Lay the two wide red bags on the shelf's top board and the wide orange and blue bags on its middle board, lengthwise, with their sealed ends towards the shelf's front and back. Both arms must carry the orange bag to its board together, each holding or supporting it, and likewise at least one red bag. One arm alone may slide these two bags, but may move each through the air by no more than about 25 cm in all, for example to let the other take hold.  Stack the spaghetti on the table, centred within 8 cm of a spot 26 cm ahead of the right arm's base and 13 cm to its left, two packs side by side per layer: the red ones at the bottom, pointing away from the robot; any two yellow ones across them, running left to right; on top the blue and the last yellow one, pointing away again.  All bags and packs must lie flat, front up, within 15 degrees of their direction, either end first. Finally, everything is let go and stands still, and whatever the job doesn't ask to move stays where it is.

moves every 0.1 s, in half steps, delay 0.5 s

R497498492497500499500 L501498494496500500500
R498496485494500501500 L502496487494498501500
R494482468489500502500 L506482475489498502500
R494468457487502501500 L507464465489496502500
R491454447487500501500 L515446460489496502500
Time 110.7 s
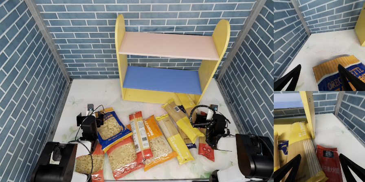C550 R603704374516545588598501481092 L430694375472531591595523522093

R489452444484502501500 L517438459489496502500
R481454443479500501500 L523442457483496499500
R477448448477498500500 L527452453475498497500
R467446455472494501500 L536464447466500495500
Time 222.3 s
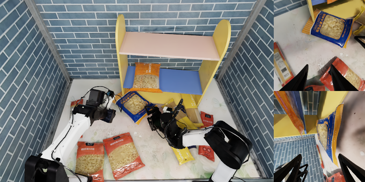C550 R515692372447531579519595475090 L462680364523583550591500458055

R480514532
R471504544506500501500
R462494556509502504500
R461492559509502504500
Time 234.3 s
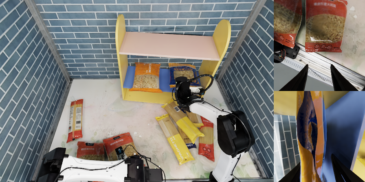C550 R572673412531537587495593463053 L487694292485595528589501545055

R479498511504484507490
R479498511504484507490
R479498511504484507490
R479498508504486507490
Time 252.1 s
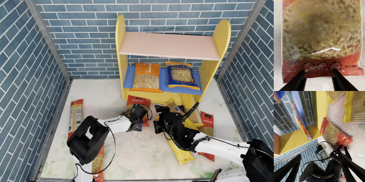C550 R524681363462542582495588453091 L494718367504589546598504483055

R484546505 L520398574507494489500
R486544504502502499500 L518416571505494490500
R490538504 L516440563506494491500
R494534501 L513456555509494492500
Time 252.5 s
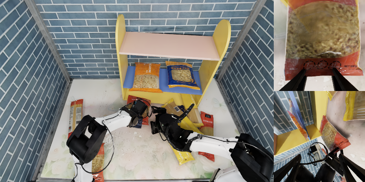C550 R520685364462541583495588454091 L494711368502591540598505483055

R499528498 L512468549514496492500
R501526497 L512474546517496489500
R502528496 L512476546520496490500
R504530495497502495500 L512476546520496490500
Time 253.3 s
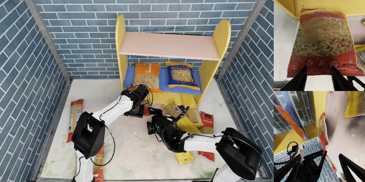C550 R516689366462538584493590456091 L495697372501596529599504484055

R505512497 L514482541518496491500
R503506498 L514482541518496491500
R502504499 L514482541518496491500
L514484541518496491500
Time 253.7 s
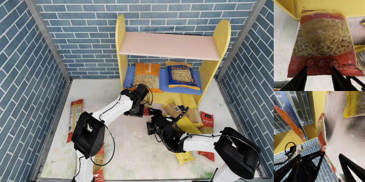C550 R516691366463539584494590456091 L495697373502595530599503484055

L514484541518496491500
R498504504495496503500 L514482541518496491500
R494508509490492504500 L513484539518496491500
R490512530489490505500 L514484541518496491500
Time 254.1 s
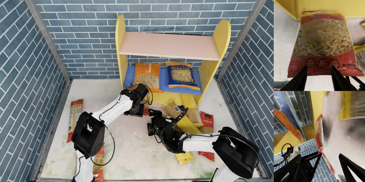C550 R517693366464540584495589455091 L495697373502595530599503484055

R484516550487492506500 L513484539518496491500
R477516569492494505500 L514484541518496491500
R467514572496494505500 L514484541518496491500
R468510558498494504500 L513484539518496491500
R473502547500496504500 L514484541518496491500
R481488533503496505500 L513484539518496491500
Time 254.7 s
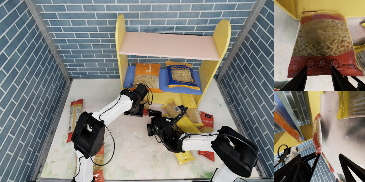C550 R516695367462543582496588452091 L495697373502595530599503484055

R485480526503496505500 L514484541518496491500
R489476521503496505460 L514484541518496491500
R491476520505496504460 L513484539518496491500
R493478516505496504460 L513484539518496491500
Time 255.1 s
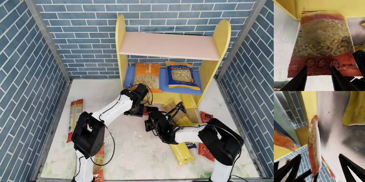C550 R513701376462547580496585448091 L495697373502595530599503484055

R495486510502496503460 L514484541518496491500
R495488508501496502460 L514482541518496491500
R498494504499496498472 L515482543518496491500
R498494504500498500476 L514484541518496491500
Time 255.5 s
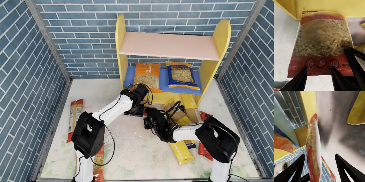C550 R512702378462547580495585448062 L495697373502595530599503484055

R500494504500498500476 L515484540518496491500
R499494503500498500476 L514486538518496491500
R499494503 L514486538518496491500
R500494504 L514484538518496491500
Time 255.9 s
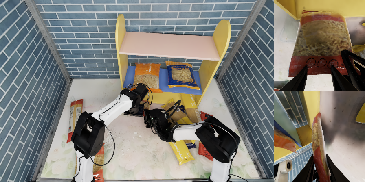C550 R511700379460545580494586449025 L495697373502595530599503484055

R500494504 L516486537518498491500
R500494504 L516486537518498491500
R502494503 L516486537516498492500
R502494503 L516486537516498492500
R502494503 L516486537516498492500
R501494502 L512486528518496491500
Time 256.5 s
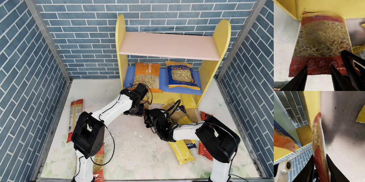C550 R511700379460545580495586449025 L495696374502595530599503485055

R501494502 L511486517520494490500
R501494502 L501484497520488478537
R502494499 L490480476519482467537
R501494497 L488472465513470445520
R500494496 L491464456506464426500
R501494494 L493456462499456411500
R500494493 L499454472494450400500
R500494493 L507456484494448395500
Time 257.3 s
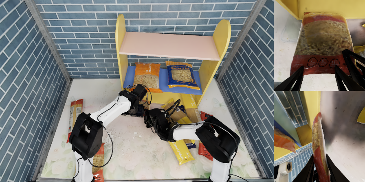C550 R511700379460545580496586449025 L493697373503594533599501487082

R499494491 L509458488495448393500
R499494491 L505454490496448392500
R499494491 L501448494498448391500
R499494491 L506450499503454399500
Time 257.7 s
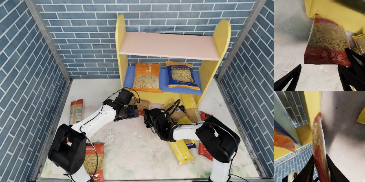C550 R511700379460545580496586449025 L486693369523588542595471509091

R499494491 L512454500506462407500
R499494491 L528474504505472424500
R499494491 L536488508505480436500
R500494493 L550506521504488453500
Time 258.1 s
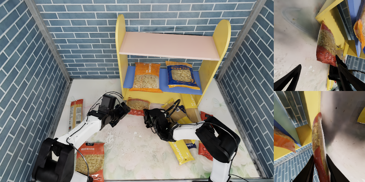C550 R511700379460545580496586449025 L480691369544572554564433537091

R501496494 L559532527499494468500
R502496496 L567542529496502479500
R503496498 L569536532498504485500
R503498498 L562512532503506489500
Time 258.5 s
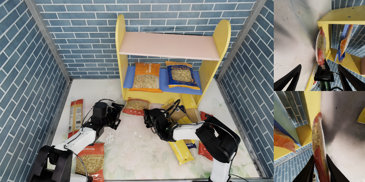C550 R511700379460545580497586449025 L478690371552552568523415548091

L557496528506508491500
L543488513505508492500
L533492501503508493500
L527494490501508494460
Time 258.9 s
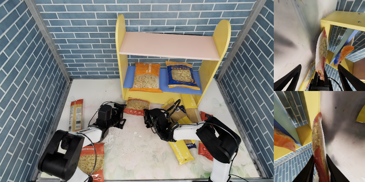C550 R511700379460545580496586449025 L483699377553549569509416553091

L527494486501510494460
L525494484500510496460
L524494482500510496460
L523494481500510496460
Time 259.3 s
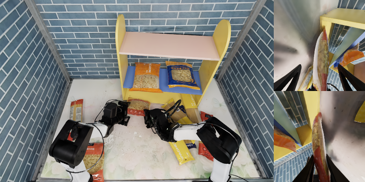C550 R511700378460545580495586449024 L488701383554547570507415552091

L522494482500510496466
L522492482501508497467
L522492482500508496467
L522492482500508496490
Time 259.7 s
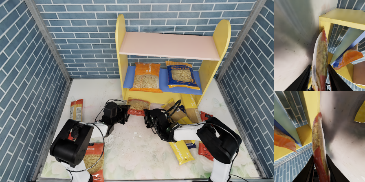C550 R512700378460545580494586449024 L488701383554546571506414551039

L522492482500510496490
L520492483500510496490
L520494483500510496490
L518494484500508496490
L518494484500510496490
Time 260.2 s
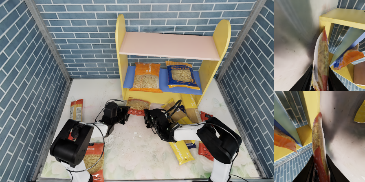C550 R512699378460545580494586449024 L488701383554547570506415552034

L518494484500510496490
L518492484500510496490
R499496494 L517492475500510496490
R498494485 L515490467500510496490
R498490466503504501490 L512484450502508496490
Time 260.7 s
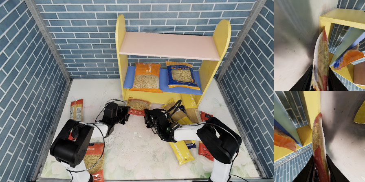C550 R512700378460545580495586449024 L488701383553546571506414551033

R498484454506506501490 L508480436504508495490
R499478434510508501490 L507476416510506496490
R503472425517510501490 L505474405514506496490
R507460416523510500490 L506460400521506496490
R509446417527508498490 L506444404528504496490
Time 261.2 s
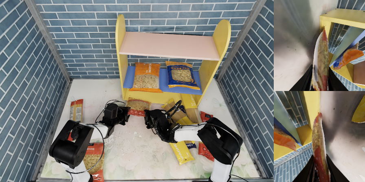C550 R512699377460545580495586449024 L488701381553546571506414551033

R510418433532506494490 L510424418529506498490
R511394449535504492490 L513408433529508501490
R513376471535504488490 L516386457529510501490
R514370484531502485490 L519376470527510502490
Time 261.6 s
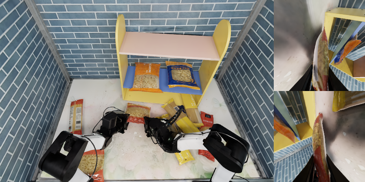C550 R511699363461544581497587451024 L487700367552545572505414550033

R514364496529502487490 L523368484525510503490
R510354505529502487490 L526358496526510505490
R506348510529500487490 L524352501526508505490
R505348511528500485490 L525350503525508503490
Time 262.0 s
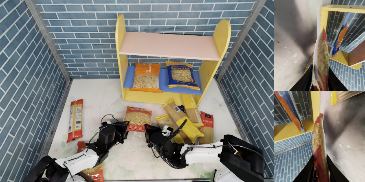C550 R511689349460535585499592461024 L488690353553536577504409540033

R503348512525500487490 L524350504525508503490
R501346513523498488490 L525348506524510504490
R500348514521494489490 L525348506524508504490
R500348514521492489490 L527350509524508504490
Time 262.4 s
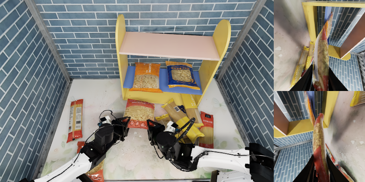C550 R514670346461525588500596472024 L490671351555526580503404529033

R498354515520490490490 L530356510522508505490
R496356517518490491490 L531358512522508505490
R495356515518488491490 L531358512520508506490
R493356516519488493490 L531358512522508505490
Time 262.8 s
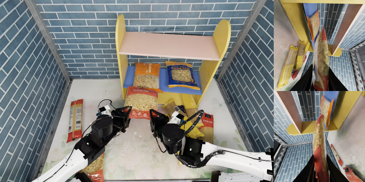C550 R516649347464516592502599483024 L492649352555517582501402519033

R491362515518488496490 L528366511522508505490
R486370516516488499490 L525374510521506503490
R484396512514488503490 L520400506517506504490
R480418510512488504490 L519422505517506504490
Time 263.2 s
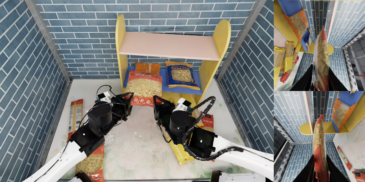C550 R519626350465509593503600492024 L495627355556509583500401511032

R476450508508486505490 L514454500512506504490
R474466507508486505490 L512470500509506504490
R472474504506486506490 L511478498509506506490
R472476504506488506490 L511478498509506506490
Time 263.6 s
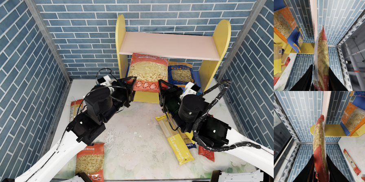C550 R522606352466502594505600499024 L498606357556501583498400503032

R472476504506488506490 L510478496509506504490
R472476504508488505490 L510480496509506504490
R473478502505488504490 L510482496509506504490
R473480502505488504490 L512484497508508505490
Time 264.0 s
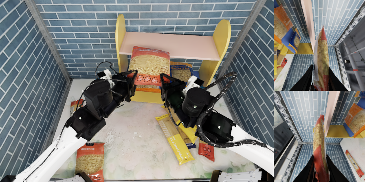C550 R523601353466501594505600501024 L499601358556499583498400501032

R473480502505488504490 L512484497508508505490
R475482501505488504490 L512486497508508505490
R475484501505488504490 L512488497508508505490
R474484500505488504490 L511488495508508505490
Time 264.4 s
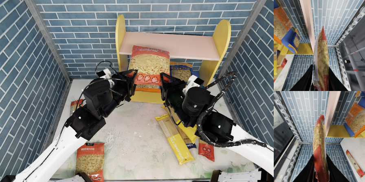C550 R523600353466500594505600501024 L499600358556499583498400500032

R472482512505486504490 L516484507509510504490
R470478523507484503490 L518480517509510504490
R468474551507480503490 L524476546511512503490
R469470571509478504490 L531472568511516503490
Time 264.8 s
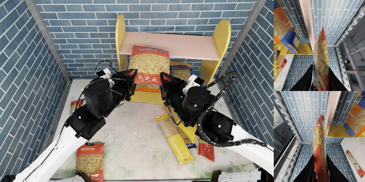C550 R523600353466500594505600501024 L499600358556499583498400500032

R473472592507480503490 L534474592511516503490
R474472603507480503490 L535476603511516503490
R478474608507482503490 L533478607511516503490
R483478609508484505490 L533482607511514503490
R486486607508484505490 L534490604511514503490
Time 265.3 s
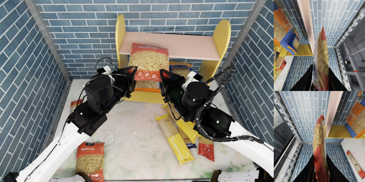C550 R523599359465500594504600501024 L499599363555499584498400500032

R490488605508486505490 L532494600511514503490
R489494592511488507490 L528500586513512502490
R487496578514488508490 L524502572517512501490
R486508553514490508490 L520512547517510501490
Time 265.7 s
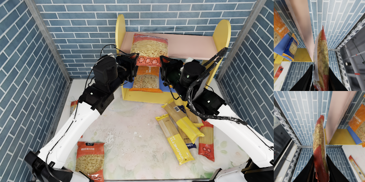C550 R525599378465502594504600500024 L501599383555500584498400501032

R484512536514490508490 L516516530517510501490
R483514518514490508490 L515516509515510502490
R482520509510490505490 L514524503514510503490
R483510503509490506490 L515514498511512503490
